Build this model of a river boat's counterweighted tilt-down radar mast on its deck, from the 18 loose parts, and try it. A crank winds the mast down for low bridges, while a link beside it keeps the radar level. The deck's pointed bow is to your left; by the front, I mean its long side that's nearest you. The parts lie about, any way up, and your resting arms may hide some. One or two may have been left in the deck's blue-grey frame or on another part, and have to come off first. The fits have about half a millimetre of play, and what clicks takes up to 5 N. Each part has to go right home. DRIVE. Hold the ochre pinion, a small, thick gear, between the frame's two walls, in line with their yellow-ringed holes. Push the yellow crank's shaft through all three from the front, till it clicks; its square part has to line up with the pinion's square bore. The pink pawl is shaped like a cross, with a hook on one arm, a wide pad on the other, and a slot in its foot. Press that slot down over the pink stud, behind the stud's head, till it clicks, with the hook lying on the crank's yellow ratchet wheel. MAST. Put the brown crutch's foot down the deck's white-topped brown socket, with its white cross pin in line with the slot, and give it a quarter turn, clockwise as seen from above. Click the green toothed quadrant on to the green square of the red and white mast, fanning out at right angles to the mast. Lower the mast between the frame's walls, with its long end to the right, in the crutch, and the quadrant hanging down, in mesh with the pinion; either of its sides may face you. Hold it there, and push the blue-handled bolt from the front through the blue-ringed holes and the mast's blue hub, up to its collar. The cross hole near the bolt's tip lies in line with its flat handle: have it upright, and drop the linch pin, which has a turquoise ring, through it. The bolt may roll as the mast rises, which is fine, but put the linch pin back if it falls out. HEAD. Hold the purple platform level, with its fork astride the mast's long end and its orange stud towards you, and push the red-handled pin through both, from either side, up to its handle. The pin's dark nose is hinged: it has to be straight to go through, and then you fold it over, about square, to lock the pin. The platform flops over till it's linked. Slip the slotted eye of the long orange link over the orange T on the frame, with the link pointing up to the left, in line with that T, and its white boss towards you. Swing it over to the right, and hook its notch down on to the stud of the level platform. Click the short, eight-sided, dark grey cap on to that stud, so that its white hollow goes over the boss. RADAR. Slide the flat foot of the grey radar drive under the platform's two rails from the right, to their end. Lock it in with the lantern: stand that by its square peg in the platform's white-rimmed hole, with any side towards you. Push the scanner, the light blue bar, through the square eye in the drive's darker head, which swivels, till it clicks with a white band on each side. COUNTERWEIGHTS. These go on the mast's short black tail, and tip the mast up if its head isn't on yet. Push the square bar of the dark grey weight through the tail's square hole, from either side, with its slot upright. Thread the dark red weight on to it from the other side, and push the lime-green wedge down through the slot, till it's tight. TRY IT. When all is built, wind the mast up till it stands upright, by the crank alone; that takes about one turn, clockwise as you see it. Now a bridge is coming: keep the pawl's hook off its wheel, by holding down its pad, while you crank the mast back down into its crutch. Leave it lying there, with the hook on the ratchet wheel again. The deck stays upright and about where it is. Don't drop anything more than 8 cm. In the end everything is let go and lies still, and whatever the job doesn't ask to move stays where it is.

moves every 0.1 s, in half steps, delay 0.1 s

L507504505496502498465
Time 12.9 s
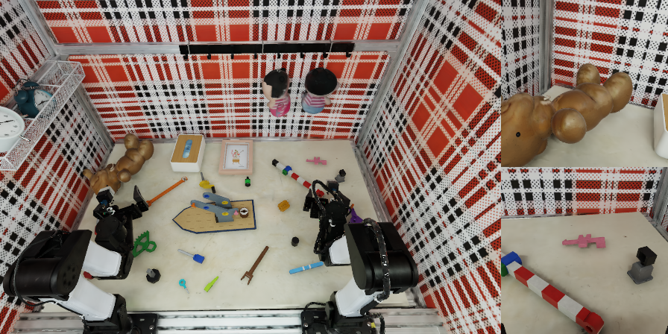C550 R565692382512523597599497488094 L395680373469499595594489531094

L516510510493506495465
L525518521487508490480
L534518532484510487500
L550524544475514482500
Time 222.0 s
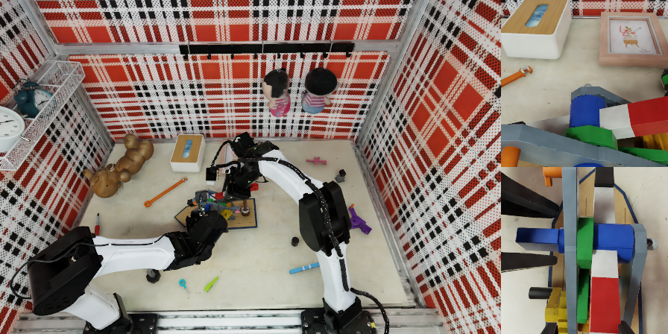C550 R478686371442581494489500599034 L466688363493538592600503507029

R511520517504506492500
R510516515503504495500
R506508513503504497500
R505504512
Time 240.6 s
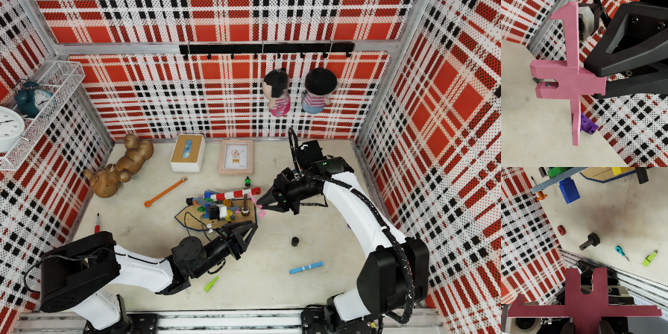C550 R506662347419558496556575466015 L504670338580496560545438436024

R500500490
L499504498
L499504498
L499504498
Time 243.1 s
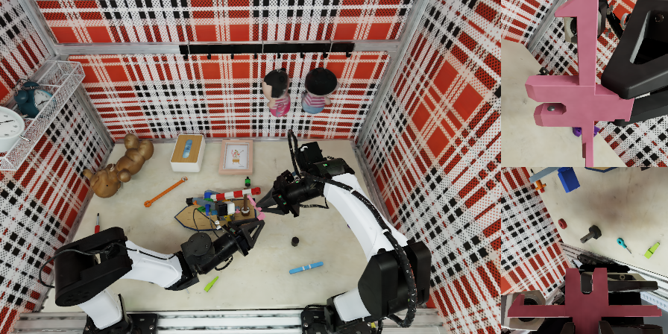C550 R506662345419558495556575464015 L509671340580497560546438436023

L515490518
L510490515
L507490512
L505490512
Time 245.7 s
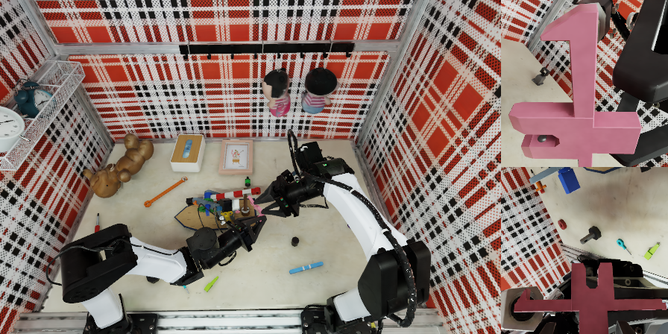C550 R506662345419558495556575465036 L512671343580498560547439436005

L499490498
L499490498
L499490498
L499490498
L499490498
L499492498
L499496498
hold
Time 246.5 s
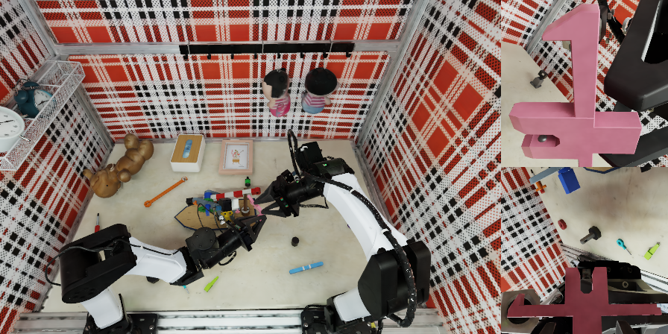C550 R506662345419558495556575465036 L512670343580496560546439435005

hold
hold
L502504499
L502504499
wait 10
R508496501
R515490503
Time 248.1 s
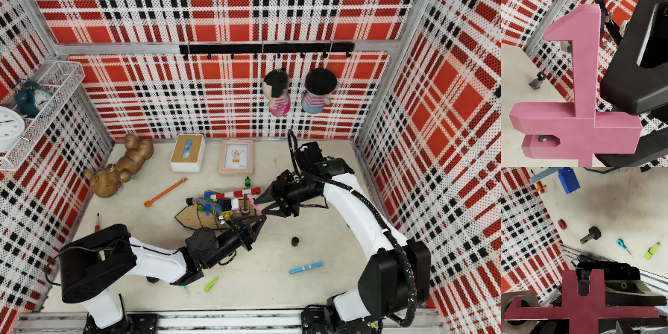C550 R506662345419558495556575465036 L512670343580496560545439435005

R530480501
R541466502
R553464498513496494500 L484502500493494498496
R561470489525488487500 L470502499486486493496
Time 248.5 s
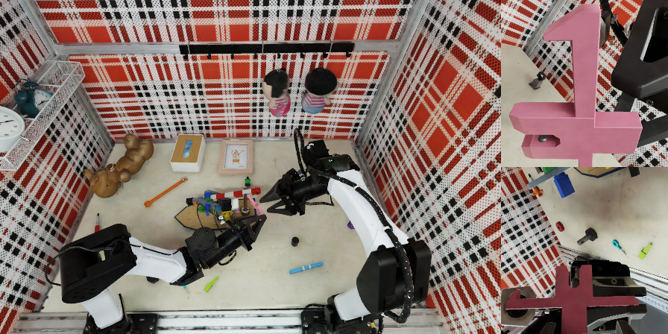C550 R511660347420559497556575465036 L512670343580496560545439435005

R563500476547478469500 L444504510471468477496
R568522472567468452500 L427504522458452465496
R576534473581462438500 L428516552449432448496
R586544481586460428500 L435528578444418435496
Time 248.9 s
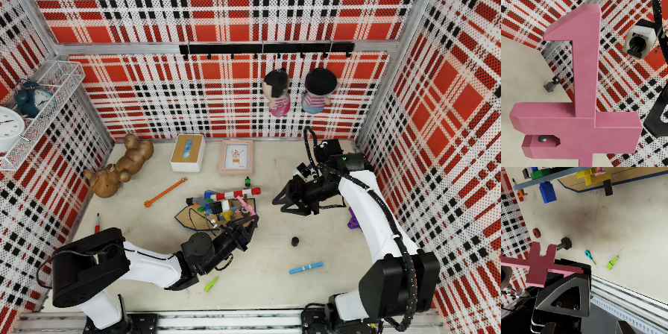C550 R522662344431572505572569491036 L504671345567497574547425455005

R593544496587460423500 L459552601450414430496
R597542508586460418500 L482570613457414429496
R594528516578464422500 L497576599469428437496
R588518521569468427500 L497574581479440447496
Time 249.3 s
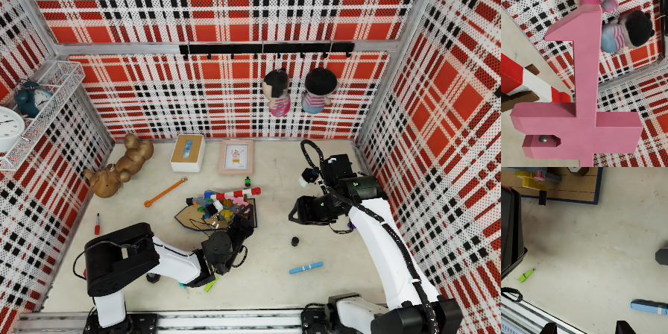C550 R534668341454586523588540524036 L503678359536501593535407487005

R569504523554476440500 L491562552489458462496
R553498523541482453500 L487556537494470474496
R534494522527490470500 L482542523496482483496
R520492517517496483500 L484528516498488488496
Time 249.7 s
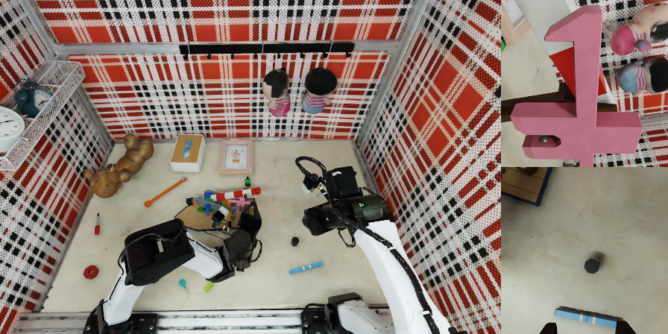C550 R544671342475589539591507542036 L504688366518502598520402499005

R509490514512498493500 L489516512499492493496
R503490510510500497500 L492512509499494496496
R500490510509500498500 L495512509
R501490507507500499500 L495512509
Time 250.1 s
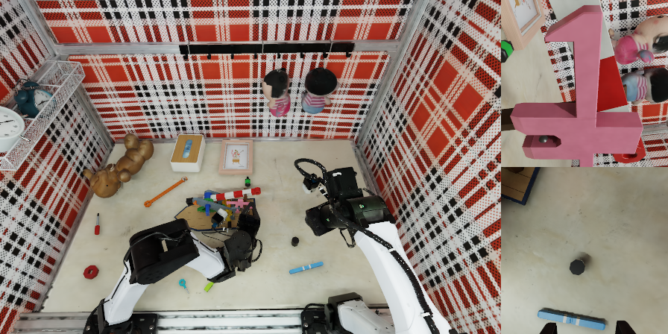C550 R545671343479589541590501544036 L503689367515502599517401499005

R499490506507500499500 L496512508
R498492504 L496512508
R500494503 L496512508
L498510504
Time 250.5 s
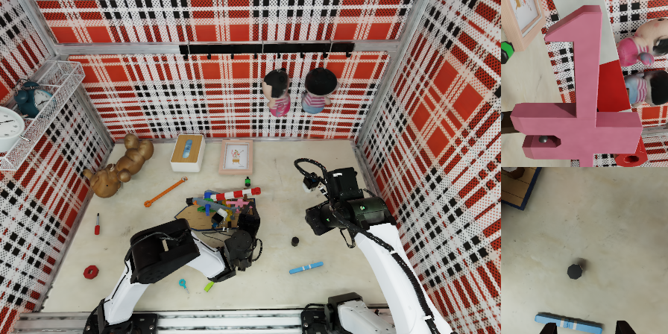C550 R545670344479587544590499544036 L502690367514502599516401499005

L498506501
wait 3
L501504494
L501504489497500500496
L500508487
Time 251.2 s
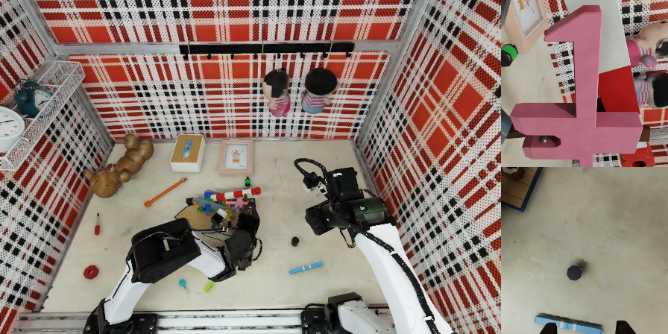C550 R545669344479587544590499544036 L502691368513502599516401500005

L500512487497500500496
L500510490
L500510490
L501510489
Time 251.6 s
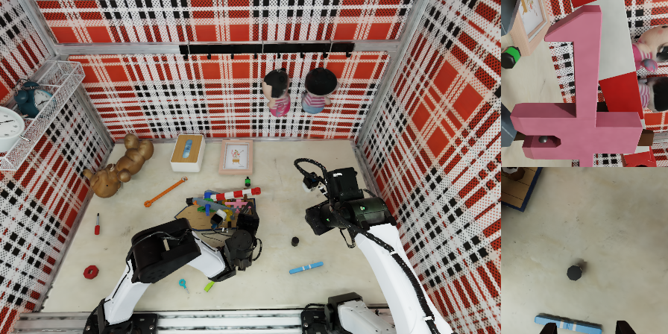C550 R545669344479587544590499544036 L501691368512503599514401501005

L502508490
L502508490
L502510490
L502510490
L501508492
L499504496
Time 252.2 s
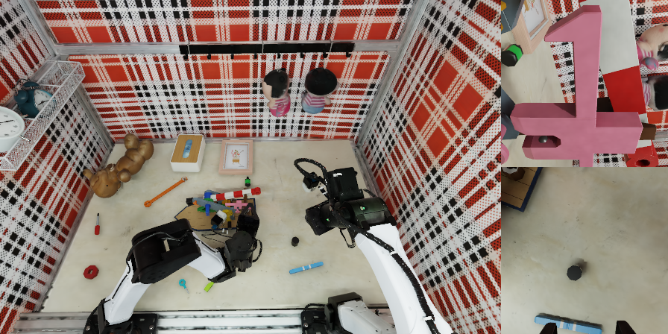C550 R545669344479587544590499544036 L501692367512503599515401501005

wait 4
L497500503
L497502505
L497504505
L498504504
L498506501
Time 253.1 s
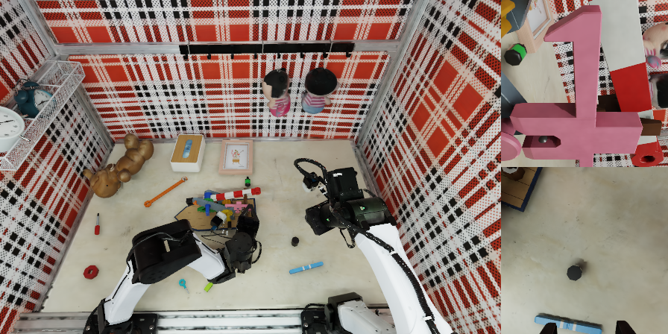C550 R545670344479587544590499544036 L501693367513504599516401502005

L498506501
L500504503
L500502503
L500504503
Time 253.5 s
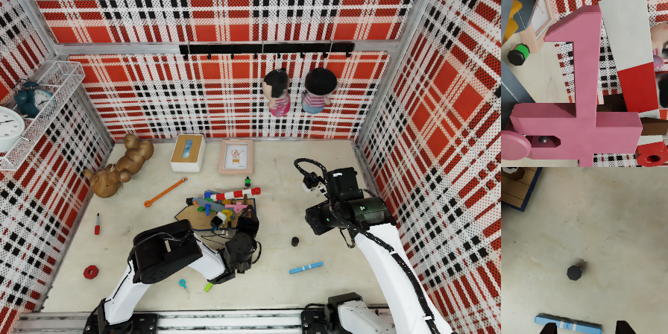C550 R545670344479587544590499544036 L501693367513504599516401502005

L500506503
L500508503
L498510501
L497516503
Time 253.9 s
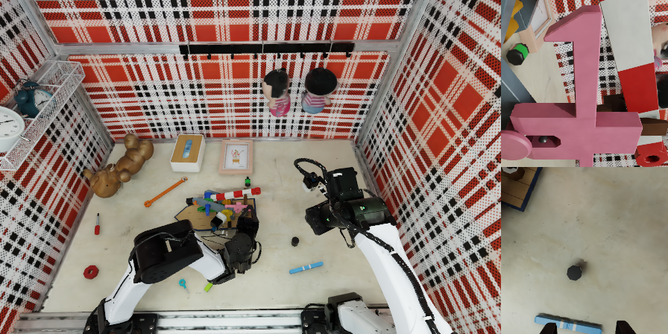C550 R545670344479587544590499544036 L501693367513503599515401501005

L497522503
L497522503
L497520503
L497514503
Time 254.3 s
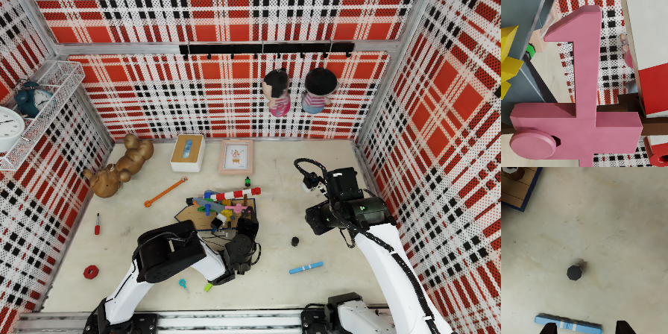C550 R545670344479587544590499544036 L501696367513503599515401501005

L497514503
L497512503
L497508503
L497504503
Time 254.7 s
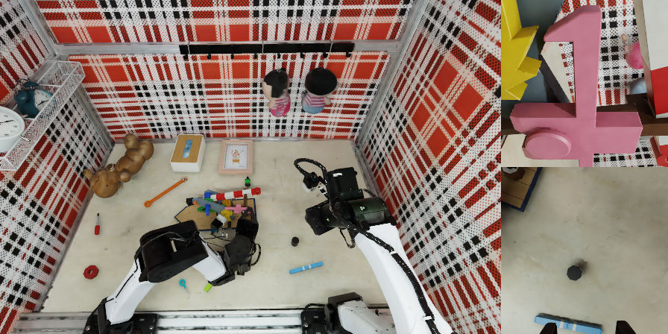C550 R545670344479587544590499544036 L501697367513503599515401501005

L498504501
L497504503
L498504501
L498502501
L497504503
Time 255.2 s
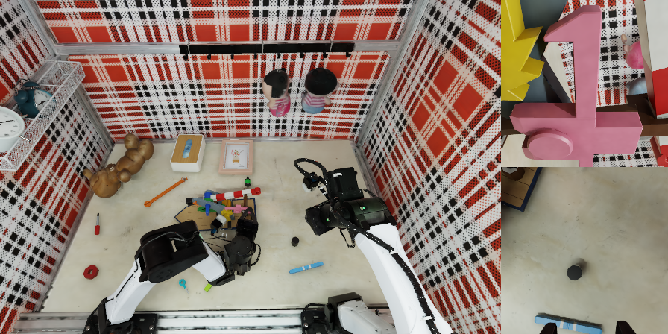C550 R545670344479587544590499544036 L501697366513503599515401501005

L497504503
L498504501
L498504501
L497504503
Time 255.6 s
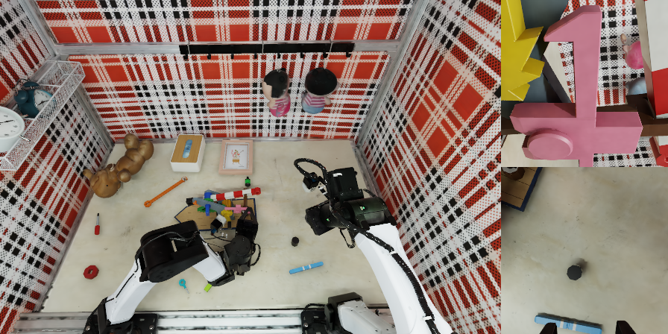C550 R545670344479587544590499544036 L501697367513503599515401501005

L498504501
L498504501
L498504501
L498504501
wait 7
L498504501
L498504501
L498504501
L500504500
L498510501
L498512501
L498514501
L498514501
L498514501
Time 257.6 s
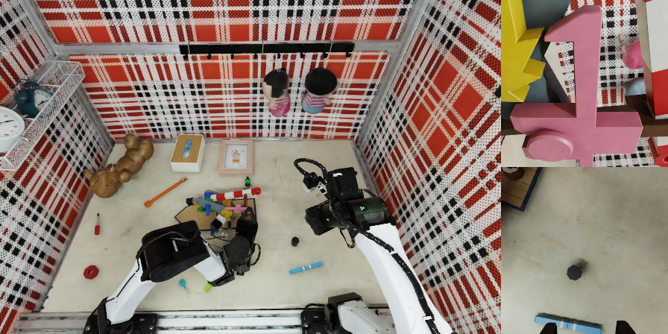C550 R545670344479587544590499544036 L501697367513501599513401500005

L498516501
L497516500497498505496
L497518500497498505496
L497518500497498505496
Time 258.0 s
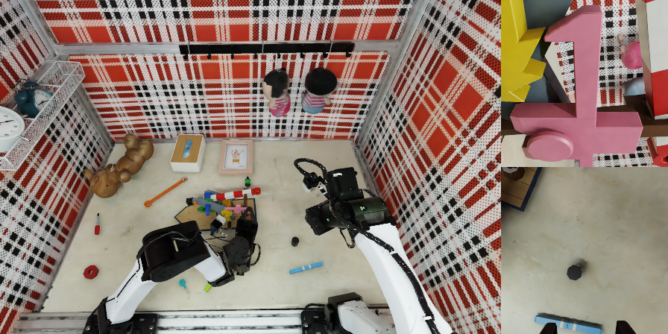C550 R545670344479587544590499544036 L501697367514501599513401499005

L497518500497498505496
L497520500497498505496
L497520500497498505496
L500500500500500500496
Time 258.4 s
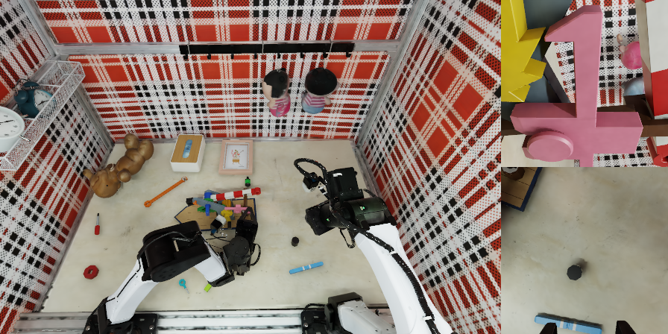C550 R545670344479587544590499544036 L501697367513501599512401499005

hold
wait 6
L500502500500500500520
L500502500500500500520
L500498500500500500515
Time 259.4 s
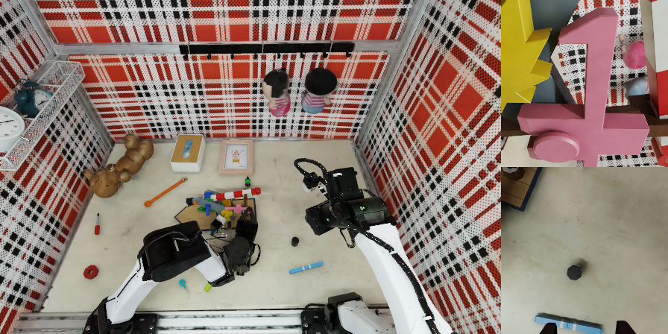C550 R545670344479587544590499544036 L500699367513502599515401500016

L505480496504502492500
L509472495505502488500
L507472496505502488500
L507472496507502489500
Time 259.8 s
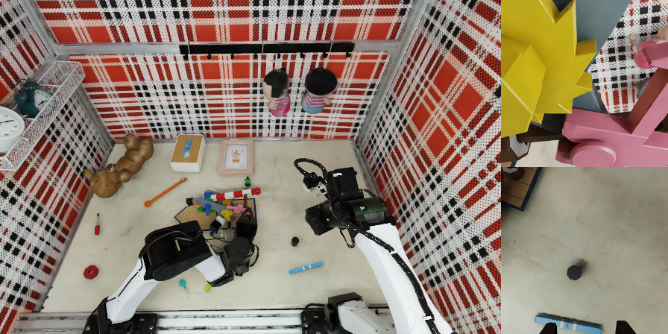C550 R545670344479587544590499544036 L499701367513504599518402502024

L507474496505502491500
L506478498505500493500
L504484499
L504486499
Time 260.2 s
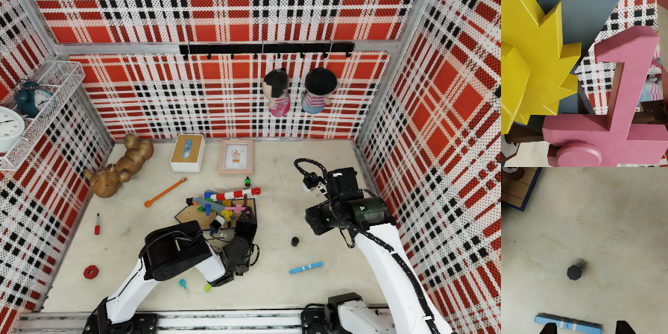C550 R545670344479587544590499544036 L499699367513502599514401500024

L504488499
L504490499
L503492500
L503496500
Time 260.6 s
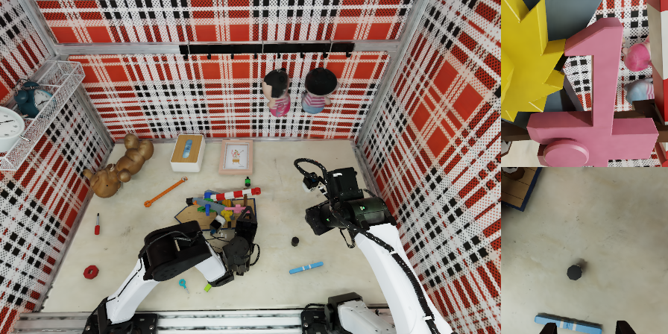C550 R545670344479587544590499544036 L500698367513501599513401499024

hold
hold
hold
hold
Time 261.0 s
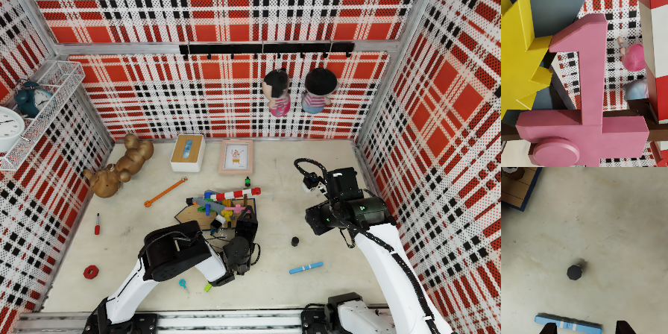C550 R545670344479587544590499544036 L500697367512501599513401499024

L501502494
L501502489
L500502484498502501500
L497502481
L493502485
L490506485
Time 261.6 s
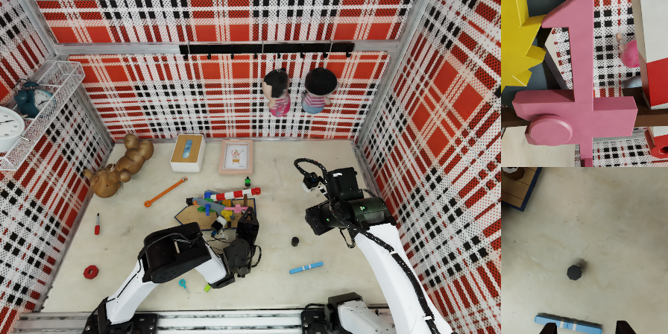C550 R545670344479587544590499544036 L501697365514500599513401499024

L490506482
L490506485
L492504484
L492504484
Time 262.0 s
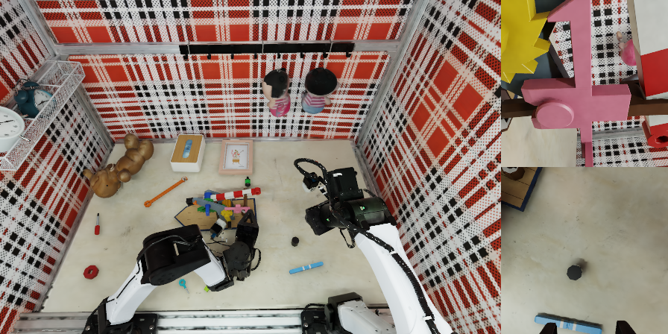C550 R545670344479587544590499544036 L501697362514501599514401499024

L490504485
L490504485
L488504486
L490504491
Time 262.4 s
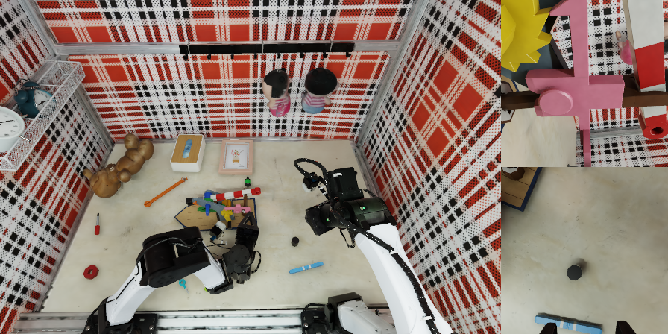C550 R545670344479587544590499544036 L501697360514501599514401499024

L491506495
L492506496
L492506496
L492506496
L493506498
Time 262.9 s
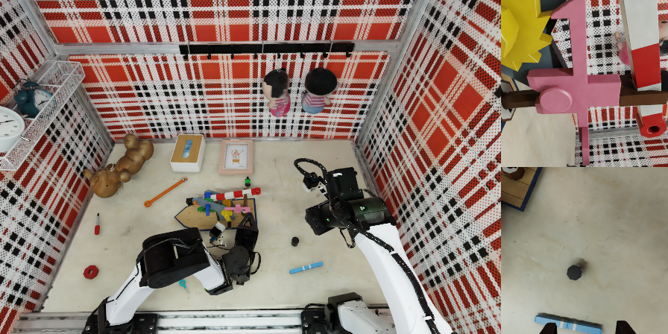C550 R545670344479587544590499544036 L500696360513501599513401499024

L493504498
L497502500
hold
hold
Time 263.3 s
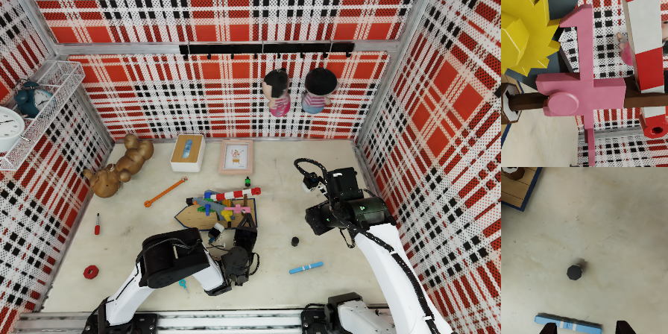C550 R545670344479587544590499544036 L500697359513501599514401499024

hold
R510506509497500497500 L500500490
R524512519496498493500 L501498479498502501500
R553528539491494486500 L512486467494512521500
R576540551488488479500 L525476461489522537500
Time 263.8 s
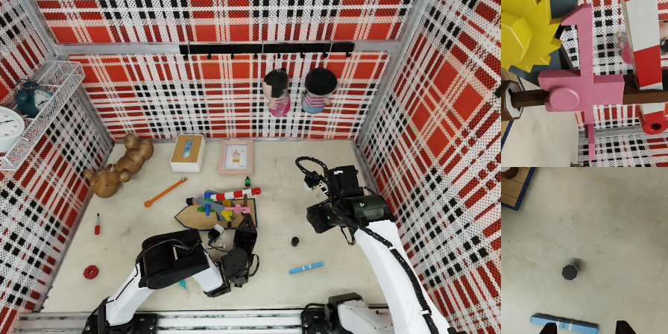C550 R549671346483589542590498543036 L500697357515502599516401500024

R600552558485480476500 L527468464483534561500
R610558557485470479500 L526478468478544580500
R621564548486466483500 L502504465472552601500
R621566540486462486500 L482530460468556612500
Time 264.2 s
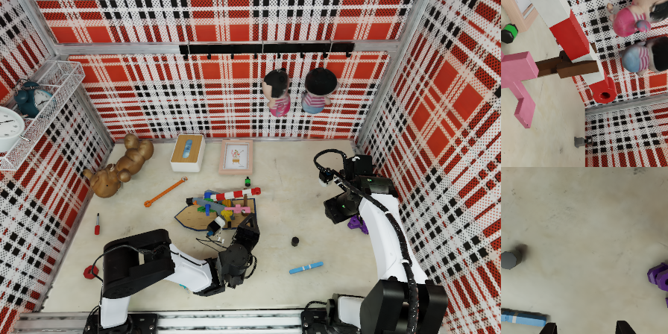C550 R566680354491595531589493544036 L503684352527510596533406500024

R621570524486460493500 L439558455464556623500
R620572512486460496500 L403572456462554630500
R612572498490462500500 L362584456463552634500
R603570487490464503500 L340586454463550634500
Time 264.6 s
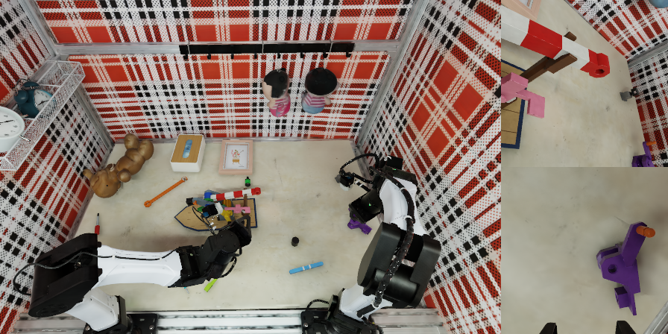C550 R591694357493598518583495555036 L493680347539540583576435495024

R575556484495468507500 L321588454465548633500
R554542487498472507500 L313584453465548627500
R524526491499476508500 L309576451463548622500
R508518494499482508500 L306566451462548614500
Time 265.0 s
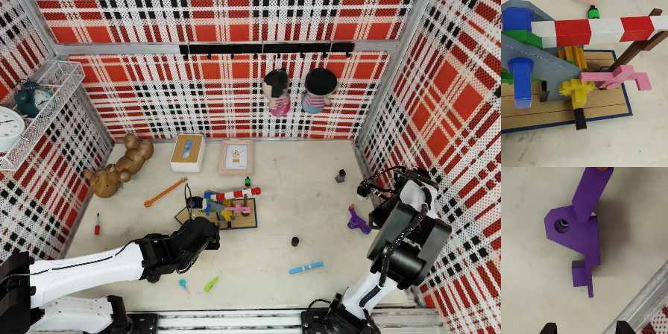C550 R604701355492599515578497562036 L471685344526564572596476486024

R495512497499486508500 L312550446459550604500
R488510495499492508500 L318538443454552595500
R488508495499494508500 L336514441452550571500
R488508495499496508500 L355490441448546551500
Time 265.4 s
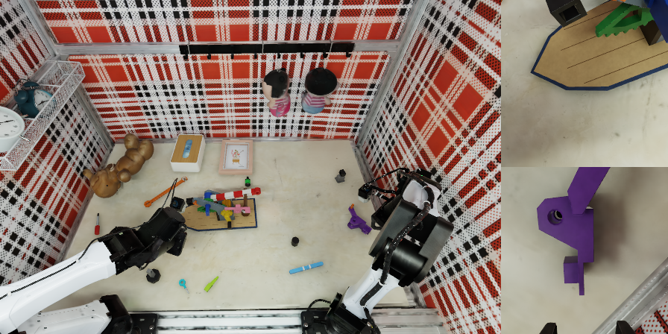C550 R606702355491599514575497567036 L442688339505581559594517470024

R486508493499498508500 L403446458459536510500
R486508493498498510500 L443418475469526479500
R486508493498498510500 L483418496482518463500
R488508492498498507500 L507428512491512458500
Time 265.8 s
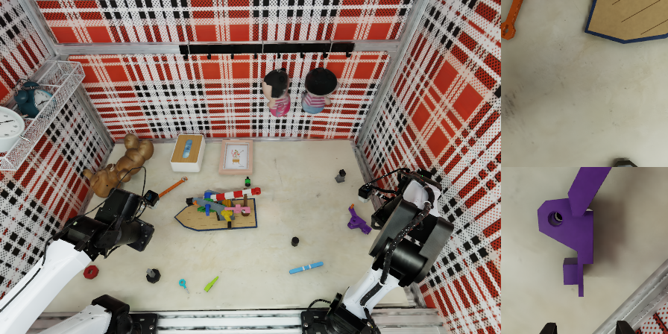C550 R605702355490598515574497567036 L423678338504588547591517461024

R491506492497500505500 L523454515495512465500
R492502494 L523470518497508474500
R494504492 L517486512496506485500
R496504495 L511494507495504491500
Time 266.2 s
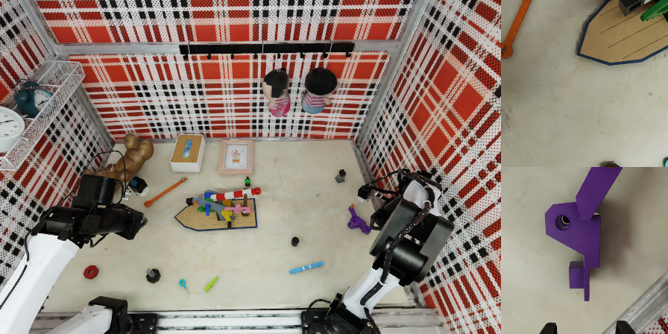C550 R604702355488598515574499568036 L424670341518586547591504459024

R497504497 L507492505498502494500
R497504497 L504492505
R497502497 L504492505
L504494505
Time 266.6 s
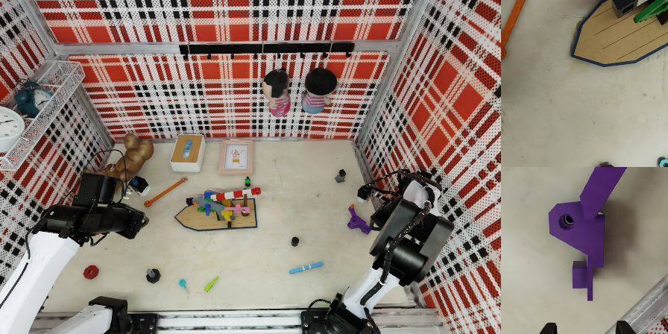C550 R604703355487598514574500568036 L425670341520586547591502458024

L503496503
hold
hold
hold
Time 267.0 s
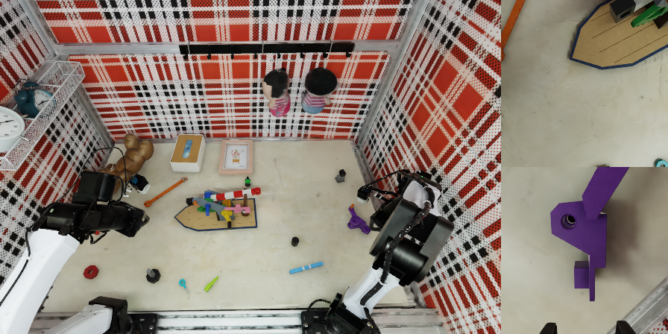C550 R604703355487598514574500568036 L425669341521586546591500458024

hold
hold
hold
R499514506502500499500
R499526511503498497500
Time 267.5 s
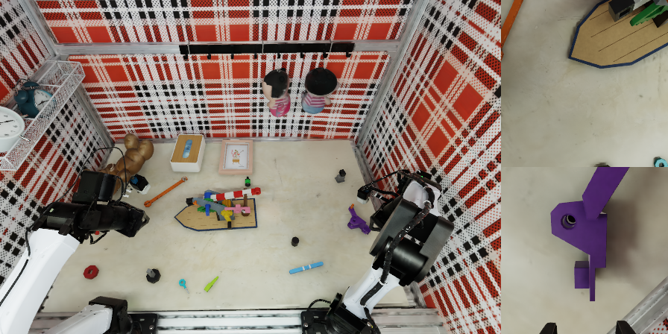C550 R604703354487598514574500567036 L425670341521586546591500458024

R496548514
R497560521
R496562524505498496500
R502554527506500495500
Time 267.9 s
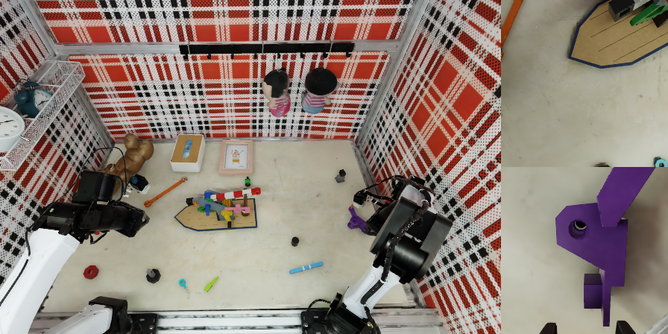C550 R602712354485598512574503568036 L425670341521586546591500458024

R504538523506500495500
R503526519505500496500
R504512515505500496500
R503506513
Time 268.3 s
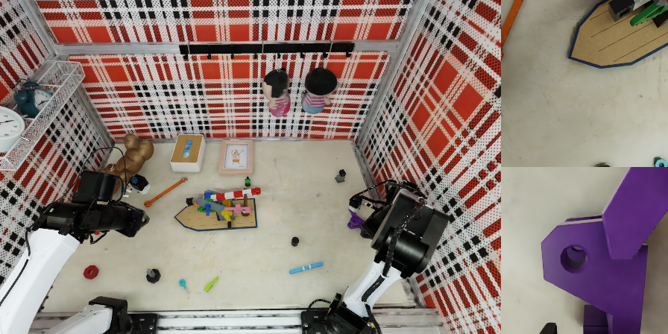C550 R601717355486598512574502567036 L425670341521586546591500458024

R503502510
R503502510
R502500509
R502500509
